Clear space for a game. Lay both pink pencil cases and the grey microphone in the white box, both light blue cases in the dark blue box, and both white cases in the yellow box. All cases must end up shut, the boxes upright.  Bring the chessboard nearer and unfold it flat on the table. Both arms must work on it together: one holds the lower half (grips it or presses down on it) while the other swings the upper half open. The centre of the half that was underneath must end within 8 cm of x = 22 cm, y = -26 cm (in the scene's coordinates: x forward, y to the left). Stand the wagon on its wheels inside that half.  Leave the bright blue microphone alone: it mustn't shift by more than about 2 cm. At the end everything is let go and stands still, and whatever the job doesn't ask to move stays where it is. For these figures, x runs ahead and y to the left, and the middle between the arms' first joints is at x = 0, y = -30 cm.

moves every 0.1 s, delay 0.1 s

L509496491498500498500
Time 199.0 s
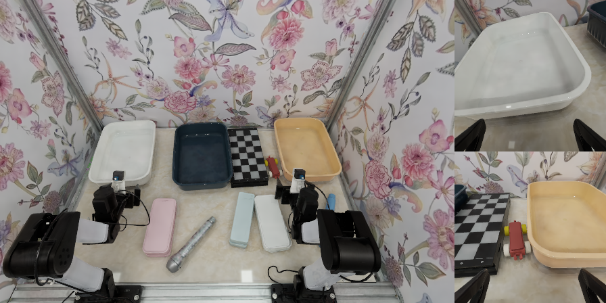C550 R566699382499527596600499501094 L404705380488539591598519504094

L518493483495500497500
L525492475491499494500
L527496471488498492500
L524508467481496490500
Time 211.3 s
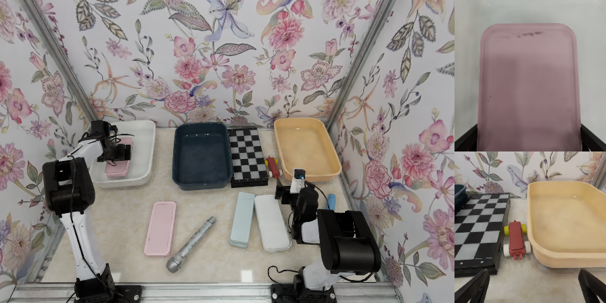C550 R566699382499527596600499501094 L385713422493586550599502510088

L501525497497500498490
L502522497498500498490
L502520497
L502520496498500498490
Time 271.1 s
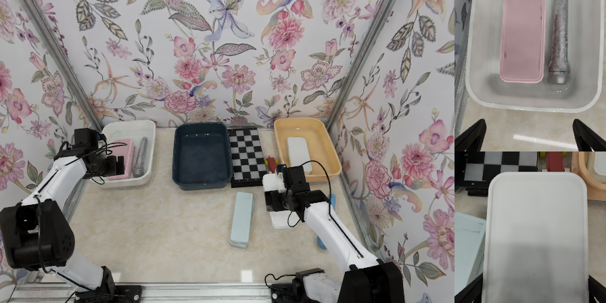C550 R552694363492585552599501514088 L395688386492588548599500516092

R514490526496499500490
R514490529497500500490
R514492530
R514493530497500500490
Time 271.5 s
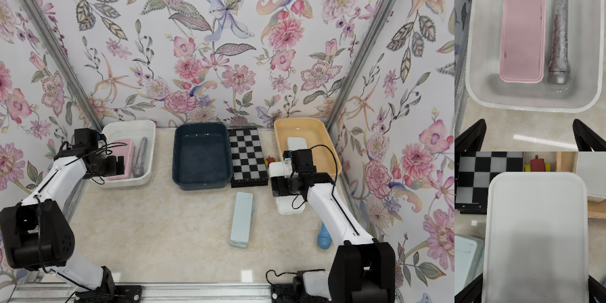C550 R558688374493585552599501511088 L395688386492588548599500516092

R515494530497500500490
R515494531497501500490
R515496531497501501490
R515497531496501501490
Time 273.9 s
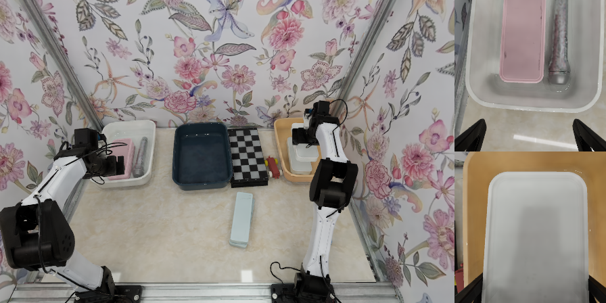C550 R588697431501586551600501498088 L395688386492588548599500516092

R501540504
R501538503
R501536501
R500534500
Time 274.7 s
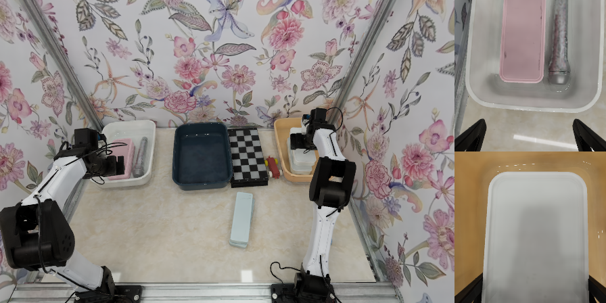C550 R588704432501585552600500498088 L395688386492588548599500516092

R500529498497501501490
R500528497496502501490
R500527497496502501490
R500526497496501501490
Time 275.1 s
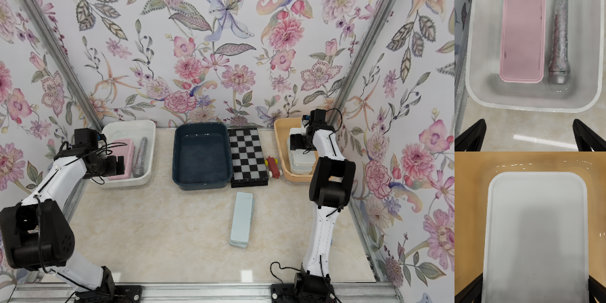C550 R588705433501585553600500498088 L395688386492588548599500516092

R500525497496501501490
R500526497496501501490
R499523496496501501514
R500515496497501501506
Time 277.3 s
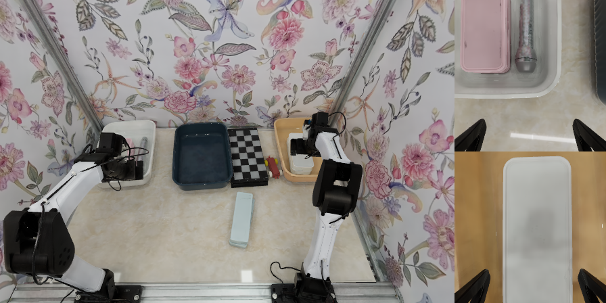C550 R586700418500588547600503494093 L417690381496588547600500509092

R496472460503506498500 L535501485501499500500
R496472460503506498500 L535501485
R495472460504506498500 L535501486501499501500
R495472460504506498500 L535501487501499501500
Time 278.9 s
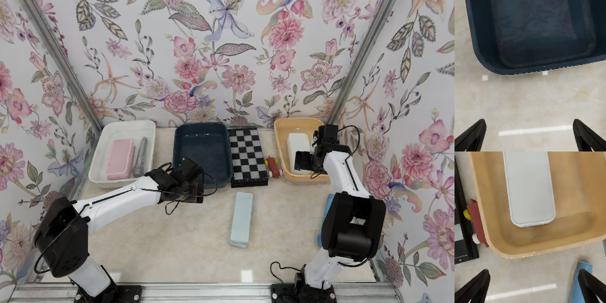C550 R584687391507587549598502482093 L471696365505588546600499492092

L536504491501500502500
L536503492501500502500
L535504491501500502500
L535504491501500502500
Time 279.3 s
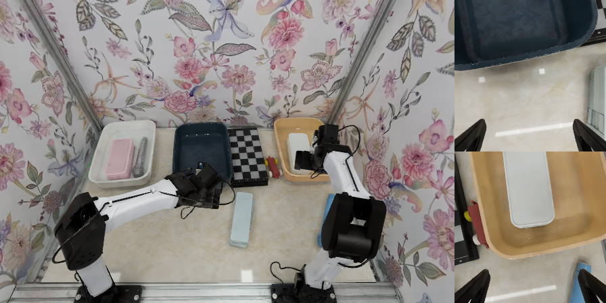C550 R584687391507586550598502482093 L485698361507588546599499487092

L535506491
L535506491501500503500
L535507491501500503500
L534507491501499503500
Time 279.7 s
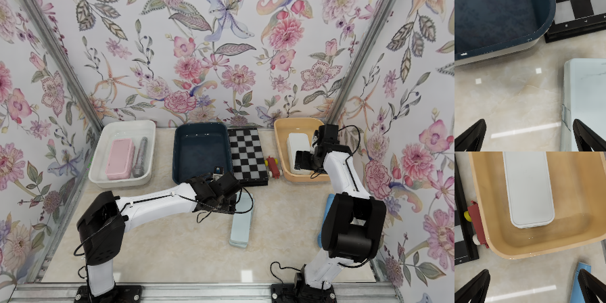C550 R584687391507586550598502482093 L499700358509588546599499484092

L520505494501498503500
L517505494501498503500
L514505495501498504500
L518505496501498503500
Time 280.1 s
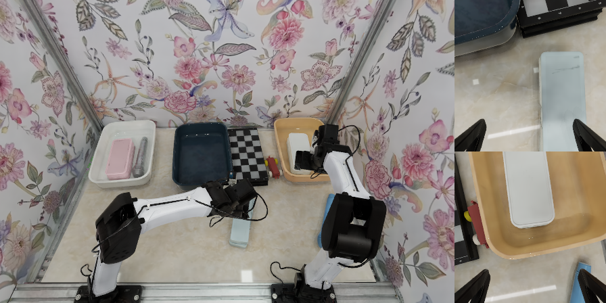C550 R584687391507586550598502482093 L508702355510588546599498483092

L512505496501499504500
L508506496501499504500
L505505498501498504500
L506505499501498504500
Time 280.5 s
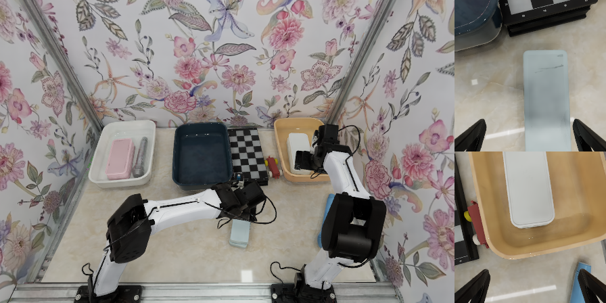C550 R584687391507586550598502482093 L513703354510588546598498482092

L506506498501499504500
L505506497501499504500
L504506498501499504500
L504505498501498503500
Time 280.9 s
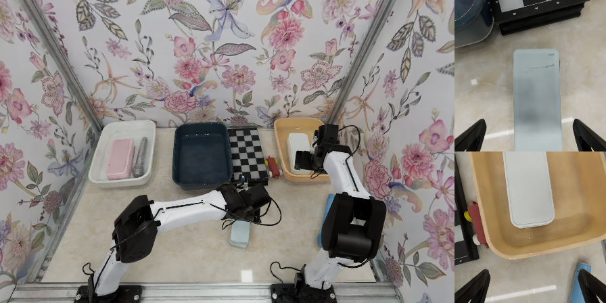C550 R584687391507586550598502482093 L517704353510589545598498482092

L503505499501498503500
L501504499501498504500
L499503500502499504500
L497503500502499504500
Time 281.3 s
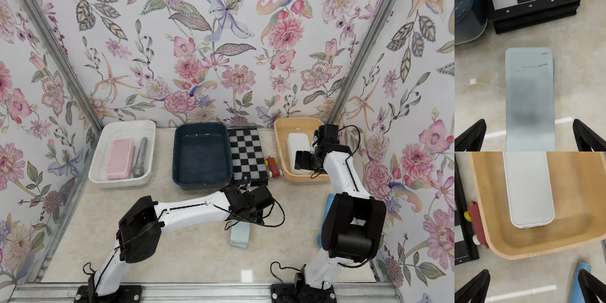C550 R584687391507586550598502482093 L519705352510589545598498482092

L495503500502499504500
L495503501501499504500
L495503501501499504500
L496503500501499503500
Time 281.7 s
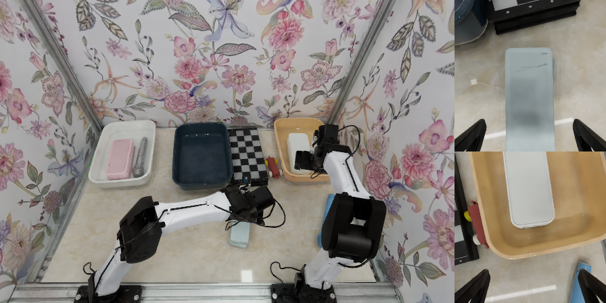C550 R584687391507586550598502482093 L518705352508589546598500483092

L498503500
hold
hold
hold
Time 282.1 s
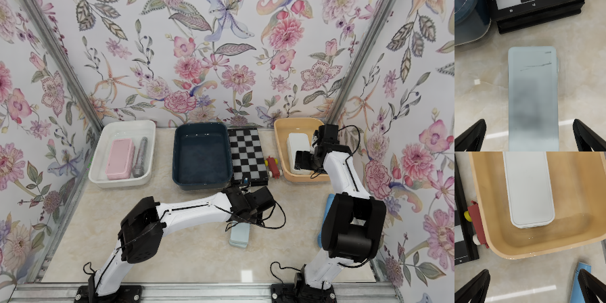C550 R584687391507586550598502482093 L517705352506588547599502483092

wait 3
L503510499
L505520498500498500500
L505530498
L503536498
L501533499
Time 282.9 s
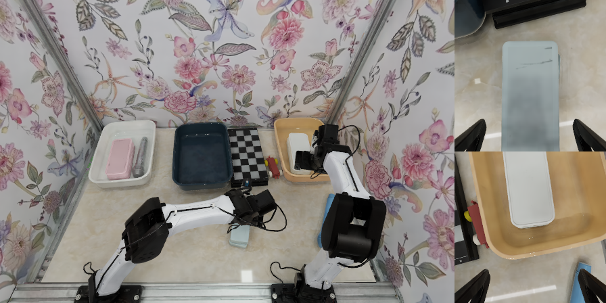C550 R584687391507586550598502482093 L518712352505589546599503484092

L501527501
L502521501
L502518501
L501514501
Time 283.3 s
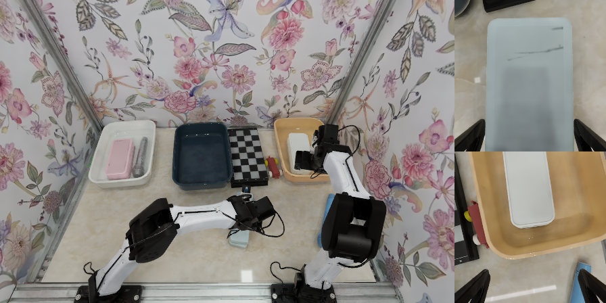C550 R584687391507586550598502482093 L518719352505589546599503485092

L500510500
L499507500
L498505499
L498505499
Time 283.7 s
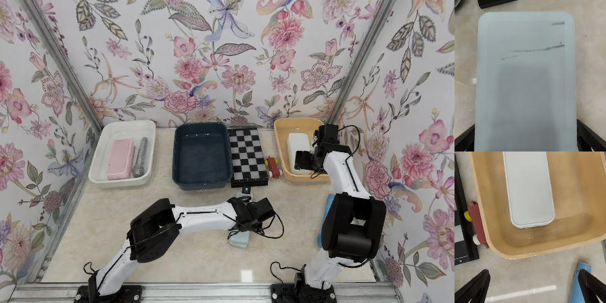C550 R584687391507586550598502482093 L519720352506588547599502485092

L498505499
L498504499
L499502500
L500500500500500500460
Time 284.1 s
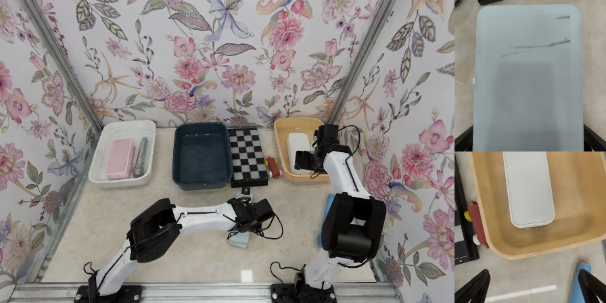C550 R584687391507586550598502482093 L518722352505588547599502485092

L500499500500500500460
L500499500500500500460
L500499500500500500460
L500499500500500500460
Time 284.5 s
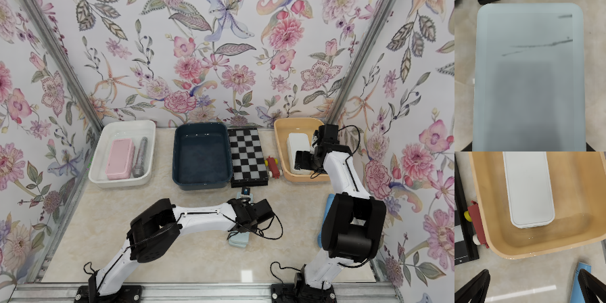C550 R584687391507586550598502482093 L518722352505588547599502485065

L500500500500500500460
L500489500
L500479500
L499466501503500499490
L500452503505500498490
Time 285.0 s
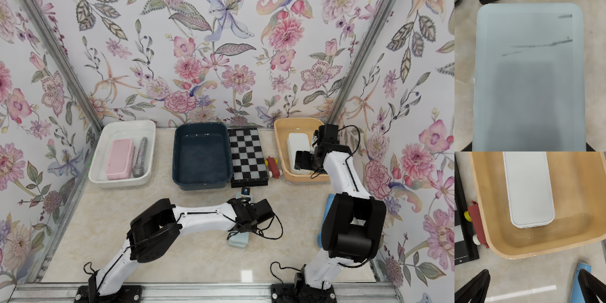C550 R584687391507586550598502482093 L517721351503589546599504485065

L500441507507499497490
L501429511509499495490
L502438510508499494490
L501453507506499495490
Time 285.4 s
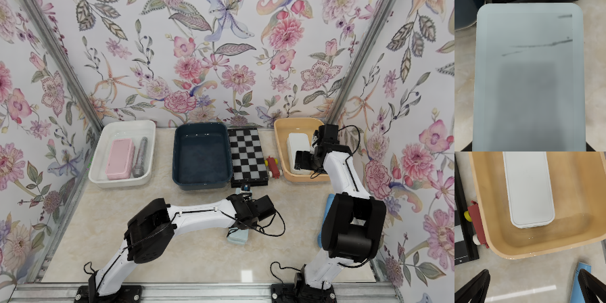C550 R584687391507586550598502482093 L517711353504587550599504486065

L499469505504500497490
L499477504503500498490
L500478504503500497490
L502478504503500496490
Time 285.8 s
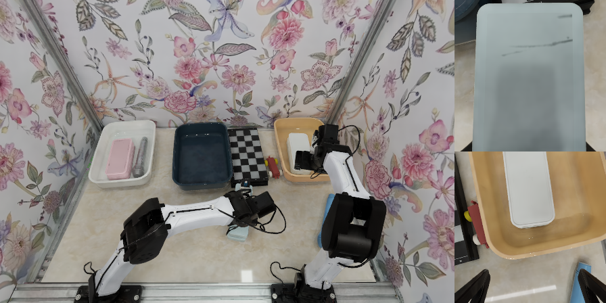C550 R584687391507586550598502482093 L517708353503586551599505486065

L503478504503500496490
L503481503503500496490
L503487502502500498490
L501496501
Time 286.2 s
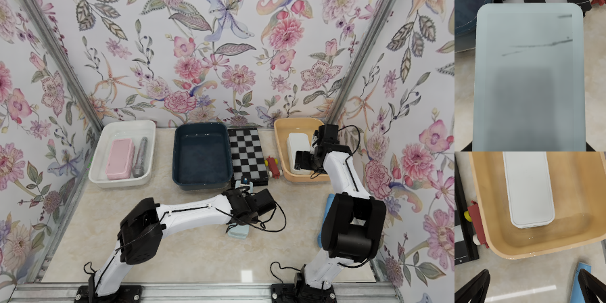C550 R584687391507586550598502482093 L517702354506584553599502487065

L500502500
L499505500
L499506499
L499505499
L499505499
L499505500
L500505500
L500505500
L500505499
L500505499
L500505499
L500505500
L499504500
L500504500
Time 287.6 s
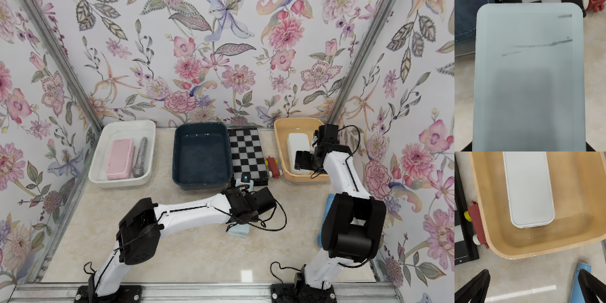C550 R584687391507586550598502482093 L517702354506584553599502487065

L500503499
hold
hold
hold
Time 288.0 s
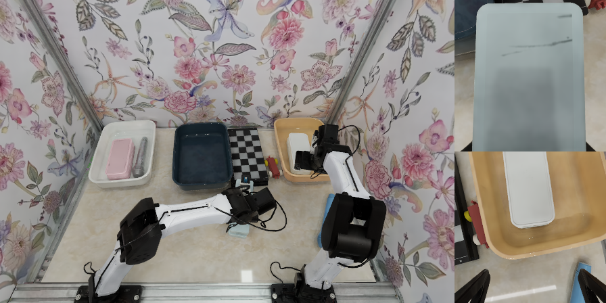C550 R584687391507586550598502482093 L517703354505584553599502487065

hold
L493493510501500499490
L486485520503500499490
L480480529504499499490
L476473536505498497490
L477465538506498495490
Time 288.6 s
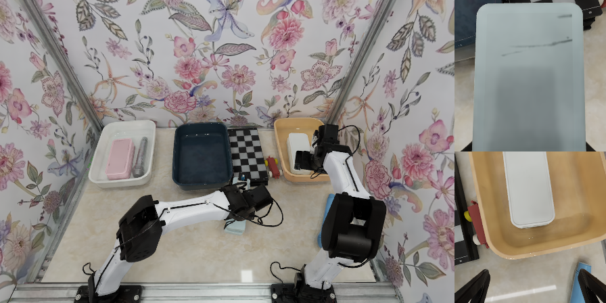C550 R584687391507586550598502482093 L512704360501585553599506488065

L479460537506499494490
L481460536506500494490
L481463535506500495490
L481465535506499495490
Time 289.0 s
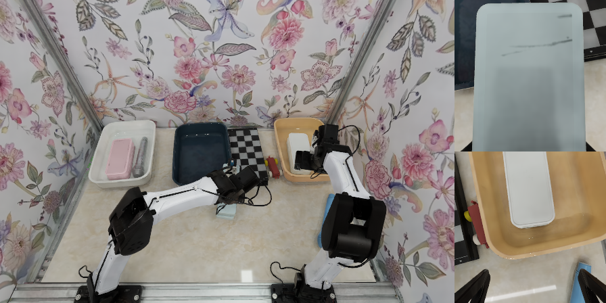C550 R584687391507586550598502482093 L503698372500583556599506491065

L482463535506499494490
L484460536506499493490
L485456537507499492490
L485456538507499492490
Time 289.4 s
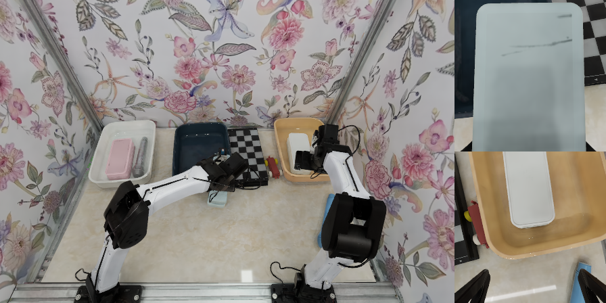C550 R584687391507586550598502482093 L495695383497582557600507495065

L484459536506499493490
L483464536506500494490
L482470536505500495490
L481479536503499496490
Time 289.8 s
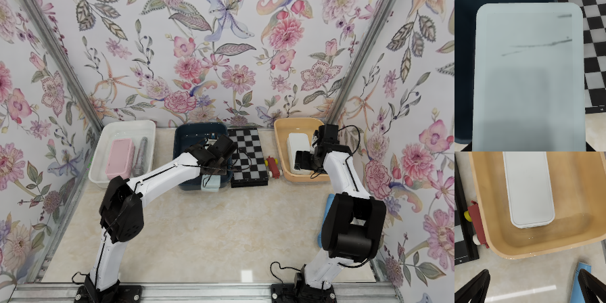C550 R584687391507586550598502482093 L488687394497579561600505499065

L482484537502499496490
L482496537500499497490
L482506535498500498490
L483516532496500498490
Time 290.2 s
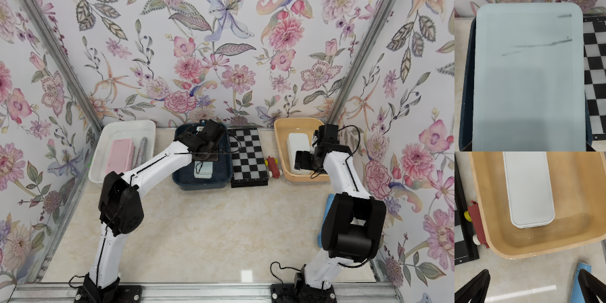C550 R584687391507586550598502482093 L480685406495579562600503504065

L485519530496500498490
L489524525495500497490
L492527522495500496490
L496531517495500496490
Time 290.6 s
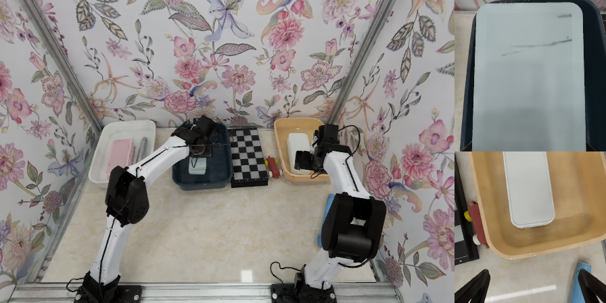C550 R584687391507586550598502482093 L474695414492582556600505507065

L498533515495500496490
L501533513495500495490
L503530513496500494490
L505518512499500494490
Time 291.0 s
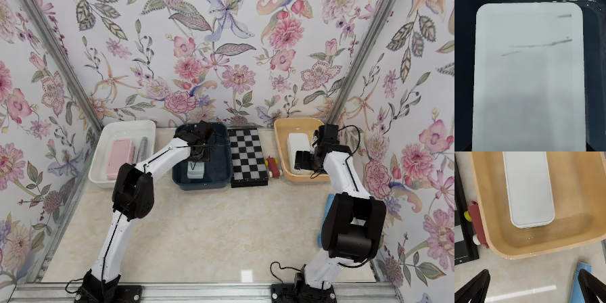C550 R584687391507586550598502482093 L471709416491588547600507507065

L506513511500500494490
L507509511501499494490
L507508511501499494490
L506509510501499494490
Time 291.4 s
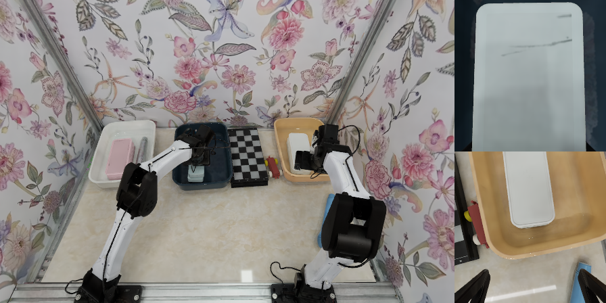C550 R584687391507586550598502482093 L471715417491589544600507507065

L505507509501499494490
L504505509502499494490
L504504509502499495490
L504506508502499495490
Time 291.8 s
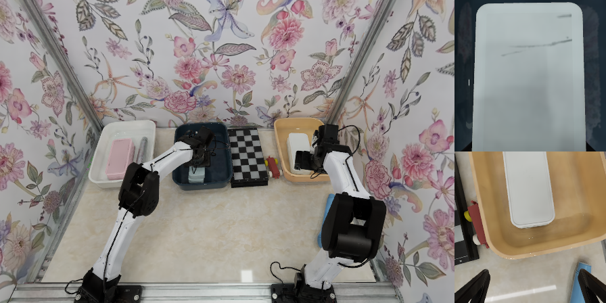C550 R584687391507586550598502482093 L472718417492590544600505507065

L504509506502499495490
L504510505501499496490
L503507505501499496490
L503504505501499496490
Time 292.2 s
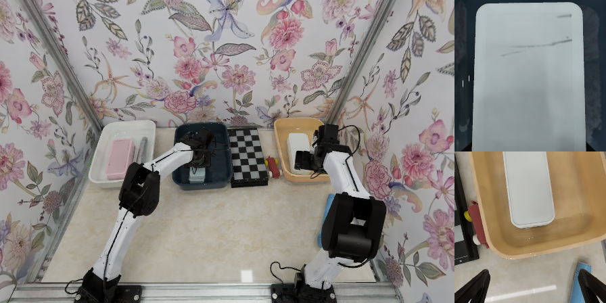C550 R584687391507586550598502482093 L472720418492589544600505507065

L502504504501499496490
L502504504501499496490
L502504503501499496490
L502503503500499496490
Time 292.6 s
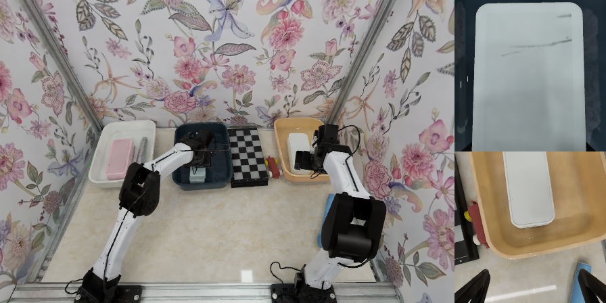C550 R584687391507586550598502482093 L472720418493589545600504507065

L501503502500499497526
L500502500499499498526
L500502500499500499523
L501502499
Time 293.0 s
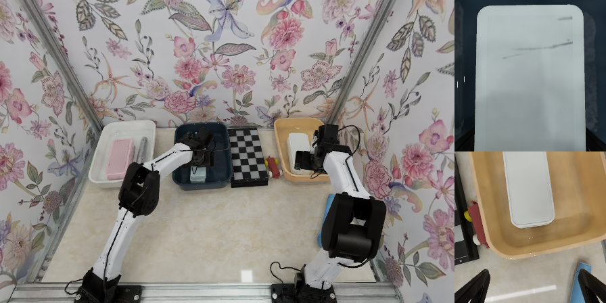C550 R584687391507586550598502482093 L472720419495589545600501508088

L501502499
hold
hold
hold
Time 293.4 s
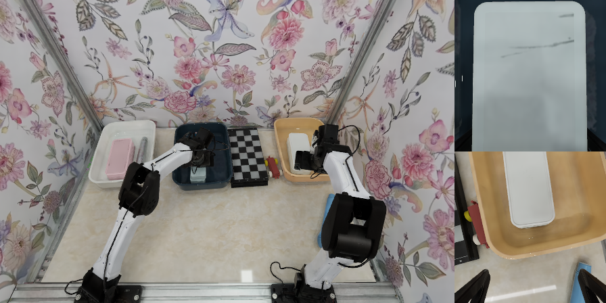C550 R584687391507586550598502482093 L472721419495589545600501508088

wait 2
L500498500
L500498500
L500498500
L500498500
L500498500
L500498501
L501498501
L501498501
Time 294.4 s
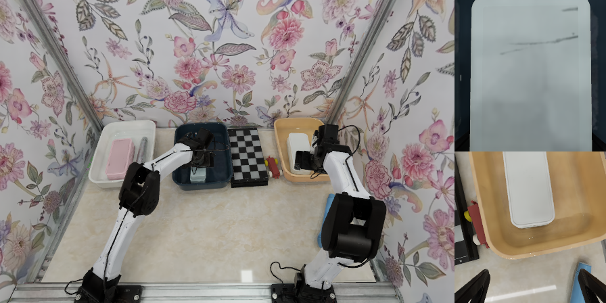C550 R584687391507586550598502482093 L472721419495589544600501508088

hold
hold
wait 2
R488501499498494497500 L500488496
R475503498496488494500 L500474492
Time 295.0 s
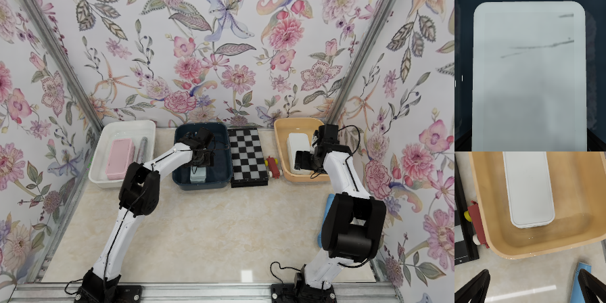C550 R583687392507587550598502483093 L472721419495590544600501508088

R469506497494482491500 L501461490
R470508495492479488500 L501448490
R478510494492478486500 L495438491504499498500
R482510494493478485500 L489434491505499498500
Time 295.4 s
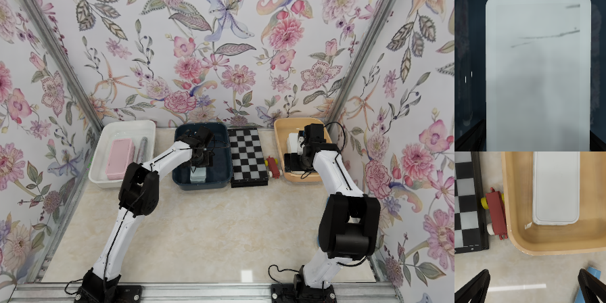C550 R571689391505589546600493503093 L471716416493591541600504508088

R484508495494477484460 L479439489505499498500
R485508496495477484460 L471450486503499499500
R486510495495476483460 L462465483
R487512495496476483472 L458472484501499500500
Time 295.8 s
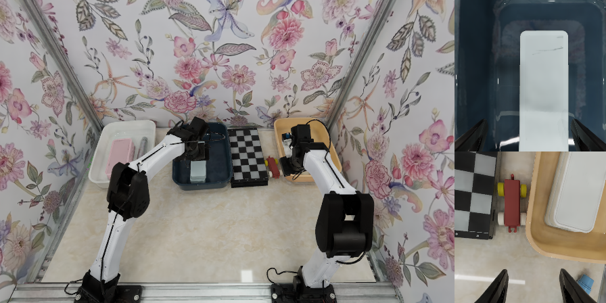C550 R564691391506590544595481526044 L465702413494590544600502510088

R487512495497477483482 L459476484
R487510497499477483495 L463473487504500498500
R487508499501477483500 L466472489506501497500
R487506501502476483500 L466472490507501497500
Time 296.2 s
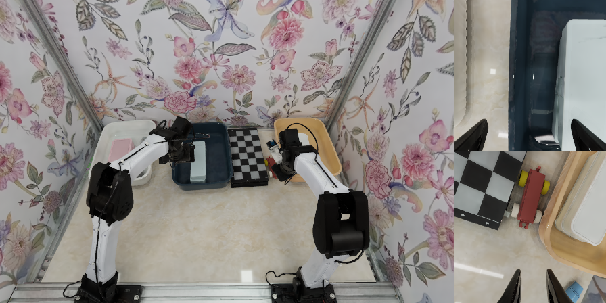C550 R558695389509590542582469548026 L451699407491591541599504512088

R487504501504476483500 L465474489506501497505
R487501503506476483500 L465476489506501498505
R486500503509477483500 L465479489506501498500
R486496504511477484500 L465481488506501498500
